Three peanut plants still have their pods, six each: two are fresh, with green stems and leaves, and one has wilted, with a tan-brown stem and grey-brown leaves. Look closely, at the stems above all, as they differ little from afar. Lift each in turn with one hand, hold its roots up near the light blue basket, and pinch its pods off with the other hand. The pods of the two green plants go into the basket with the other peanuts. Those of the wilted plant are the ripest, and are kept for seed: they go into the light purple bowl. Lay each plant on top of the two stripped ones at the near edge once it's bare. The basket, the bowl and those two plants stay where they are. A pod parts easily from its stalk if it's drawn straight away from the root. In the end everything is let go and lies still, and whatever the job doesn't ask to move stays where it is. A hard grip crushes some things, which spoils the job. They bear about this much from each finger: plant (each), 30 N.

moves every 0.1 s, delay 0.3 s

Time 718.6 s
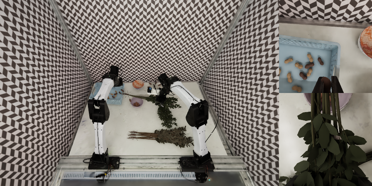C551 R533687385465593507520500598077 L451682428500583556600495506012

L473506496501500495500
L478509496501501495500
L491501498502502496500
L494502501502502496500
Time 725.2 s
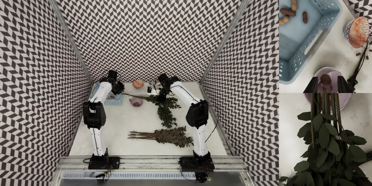C551 R533688385465594506521501598077 L462685410528586543570451552029

L499506500499500500495
L500505500499500500492
L500503499499500500492
L500502499500500500492
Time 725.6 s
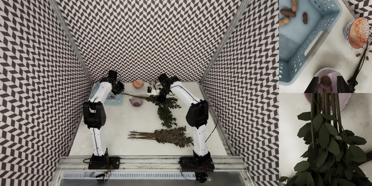C551 R533688385465594506521501598077 L462685410528586543570452552026

L500501499500500500492
L499501499500500500493
L499500499500500500495
L499499499500500500495
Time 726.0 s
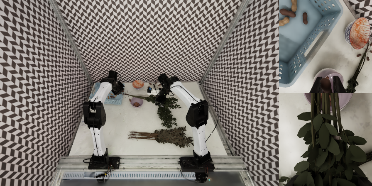C551 R533688385465594506521501598077 L462686411528586543570452552016

hold
L495499502499500500506
L491498505
L487497509
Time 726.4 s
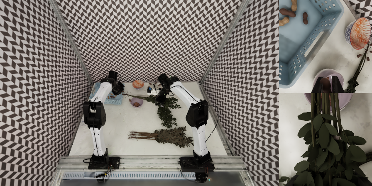C551 R533688385465594506521501598077 L462686411528586543570451552014

L484496513
L479496515
L475496517
R501500498 L469503520504502505500
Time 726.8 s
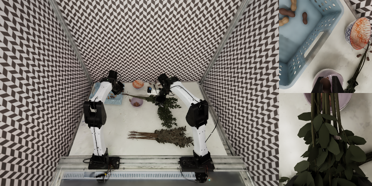C551 R532688385465593507521501598077 L462686412529586542570452552013

L468509521507505509500
L470513521509506511500
L470518525510507513500
L469525526510507515500
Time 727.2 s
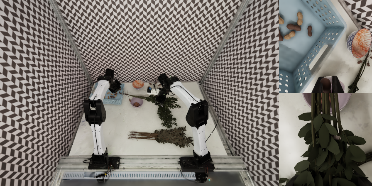C551 R532687385465593507521500598077 L455687417527587542570453553013

L469528526510507516500
L468531525509506518500
L468530526510506519500
L470526526510506519500
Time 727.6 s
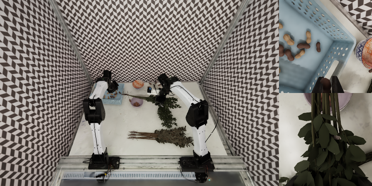C551 R532688385465593507521501598077 L446694422520586547578457546013

L472529524509506519500
L474532522508506520500
L479524518506505516500
L485513513505503511500
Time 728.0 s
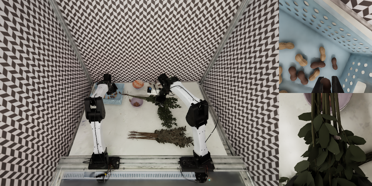C551 R532688385465593507521501598077 L439705427509586550587468539013

L490501511505502507500
L492494509505501505514
L494494508504501503514
L494496506503500502510
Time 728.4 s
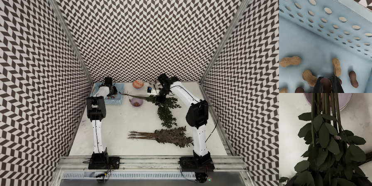C551 R532688385465593507521501598077 L435714430500585552592479534013

L495496505503500502500
L495497504
L496498503
L501482498499500500500
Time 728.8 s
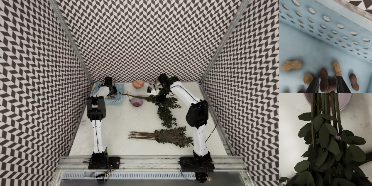C551 R532688385465593507521501598077 L434713431499584554592480533026

L507465494498500498500
L517446484497500497500
L526430476498500497500
L534421465498500496507
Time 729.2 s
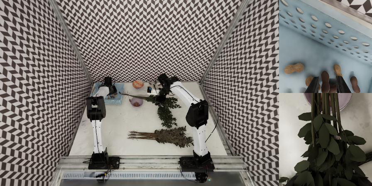C551 R532688385465593507521501598077 L433712431498584555593481533026

L530432473500500497507
L531436470500500496505
L530444464498498497500
L535444454496498497500
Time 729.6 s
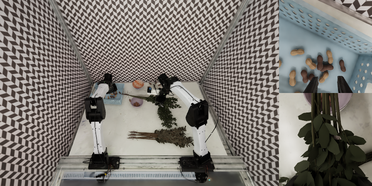C551 R532687385465593507521501598077 L438699425499586551593482533031

L538446453497498497500
L536451454498499496500
L529462455497498497500
L517478464495497498500
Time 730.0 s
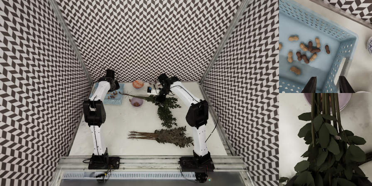C551 R532687385465593507521501598077 L447685417501586550593480532033

L519487463495497498500
L524490460495497498500
L529489455496498498500
L524483464
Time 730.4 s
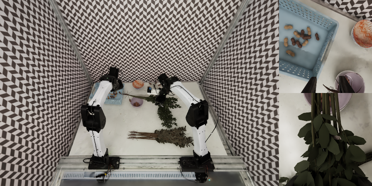C551 R532687385465593507521501598077 L456674408503587550592479531033

L523486466500498498500
L522492466499497498500
L525498463498497498500
L524495469499498498500
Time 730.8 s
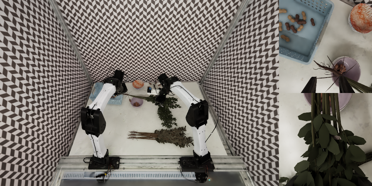C551 R532687385465593507521501598077 L465674398504589546593479531033

L519493475501497498500
L513493480502497498500
L511494481501497498500
L510493483501497498500
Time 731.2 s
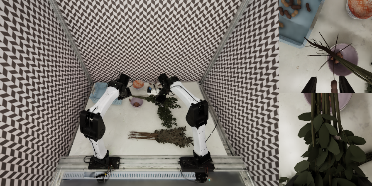C551 R532687385465593507521501598077 L473676389504590543593480532033

L509492486502498498500
L508492487502498498500
L507491487502498498500
L507491489502498498500
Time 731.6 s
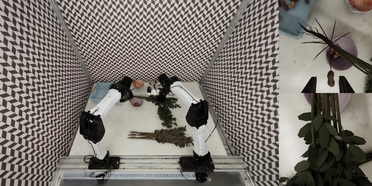C551 R532687385465593507521501598077 L476678385504591542593481533033

L507491488502498498500
L506491489502498498500
L504490491502498498500
L502489493502498499500
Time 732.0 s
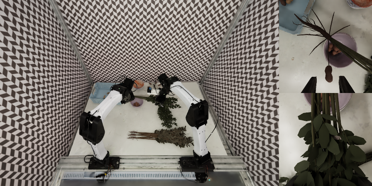C551 R532687385465593507521501598077 L478679382504591542592480533034

L501488494
L501488493
L501488493
L500490494
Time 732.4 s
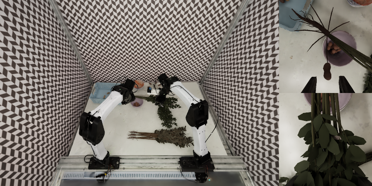C551 R532687385465593507521501598077 L479680382504591542592480533034

L499494495
L498499496
L499502497
L500502499
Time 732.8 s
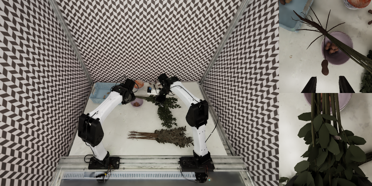C551 R532687385465593507521501598077 L480677381505589544592478534034

hold
hold
hold
hold
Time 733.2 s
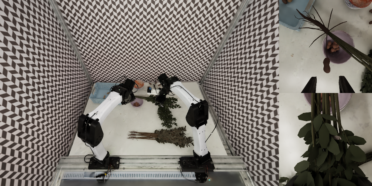C551 R532687385465593507521501598077 L479676380505590543591479534034

L501512506
L501523511
L501530514
L501533516
L502525514500501500495
L501515511501501499495
L499509509
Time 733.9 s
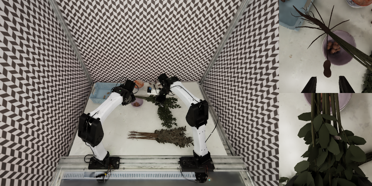C551 R532687385465593507521501598077 L480681381504590543592479534034

L499507507
L499508505
L499508504
L499508503499501500495
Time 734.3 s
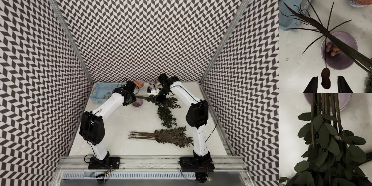C551 R532687385465593507521501598077 L480684383505590544591478534030

L500507502499501500495
L501505500499501500492
L501502499499501500492
L501500500499500500492
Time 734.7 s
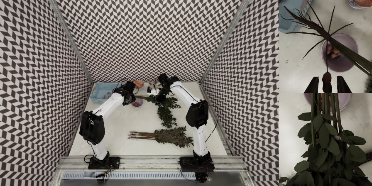C551 R532687385465593507521501598077 L480685384505589544592478534026

L500500500500500500492
L500499500500500500493
L499499500500499500495
L498499500
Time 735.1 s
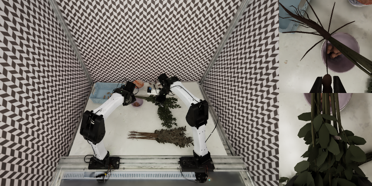C551 R532687385465593507521501598077 L480686384506590544592478533015

L498499499
L498499499
L500498494
L503498489
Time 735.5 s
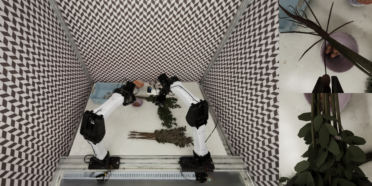C551 R532687385465593507521501598077 L480686384506590544592478533012

L505498484
L505497479
L507494475
R499499504 L509492472
R499499505 L494489477500503501500
R499499505 L477487483499505503500
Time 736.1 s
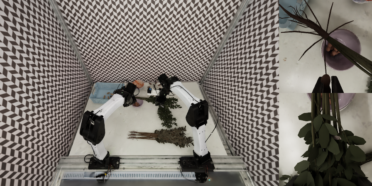C551 R533688384466594505519502598077 L481687381505590543592479534012

L469486492500504503500
L464490502500505503500
R501501498 L467497507500508503500
R502502498 L468501511499509503500
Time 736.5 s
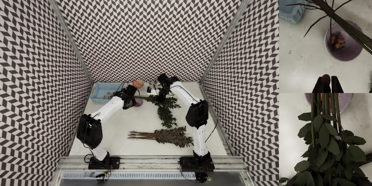C551 R532687385464593507520501598077 L478686376503591542593481533012

R502502498 L469503516499509503500
R502502498 L472504521499510502500
R501502498 L475505524500510502500
R501502498 L476503529501510502500
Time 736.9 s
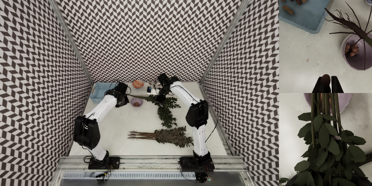C551 R532687385464593507520500598077 L465685379500591541594486532012

L477501532502510501500
L479499535503510501500
L480502537503510501500
L482504537502510502500
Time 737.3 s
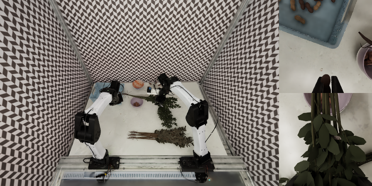C551 R532687385465593507521500598077 L454689385498593537596491528012

L484506537502510501500
L484509537502509501500
L484512536501509502500
L485512536501508502500
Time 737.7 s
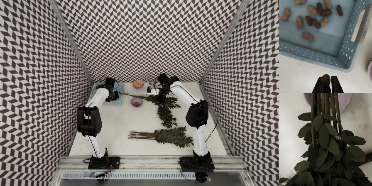C551 R532687385465593507521500598077 L445692395498593536597493523012

L487517534501509502500
L488519529500509501500
L490519525500508501500
L493514522501507501500
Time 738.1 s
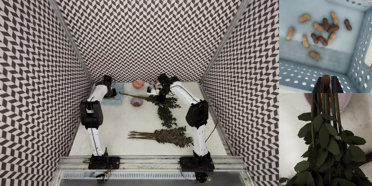C551 R532687385465593507521500598077 L437698406497594535598497518012

L497511517501506500500
L500508514502506500500
L501508513502505500500
L501508512502504500500
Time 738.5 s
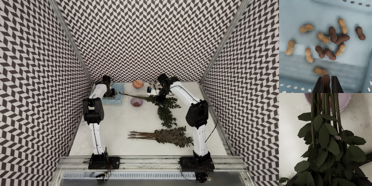C551 R532688385465593507521501598077 L433706413496594533599500512012

L501506512503503499500
L500505512503503499500
L500503512503503499500
L500505512503503499500
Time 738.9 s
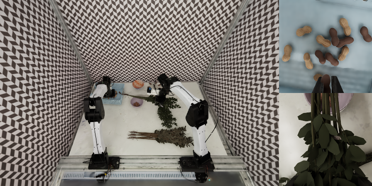C551 R532688385465593507521501598077 L432710414496595531600501509012

L501504512503503499500
L502501510503502499500
L503498510503502499500
L503496510504502499500
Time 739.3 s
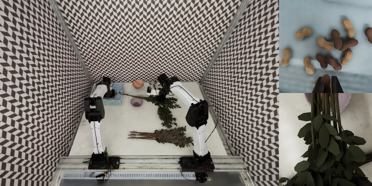C551 R532688385465593507521501598077 L431712415496595531600502508012

L503496509504502499500
L503497508503501499500
L503498507503501498500
L503498505
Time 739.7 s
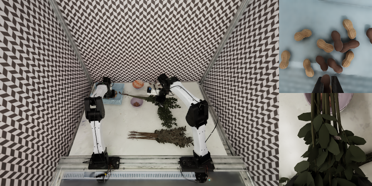C551 R532688385465593507521501598077 L431713416496595531600502507012

L502499503
L501500501
hold
hold
